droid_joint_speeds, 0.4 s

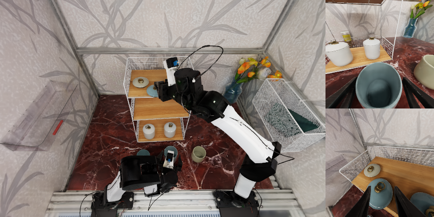R joints 53 104 128 -42 20 16, 346 64 476, 81 52 -29, 49 -86 -16, 49. L joints -78 118 25 74 -63 -17, 213 13 65, 96 -23 -16, -23 -97 -1, 94. Camera -118 66 880, 63 -1 -77, -1 -100 1

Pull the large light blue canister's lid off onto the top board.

[0.06, -0.20, -0.21, 0.00, 0.05, 0.02, 0.48, -0.23, -0.51, -0.02, -0.89, -0.21, -0.41, 0.00]
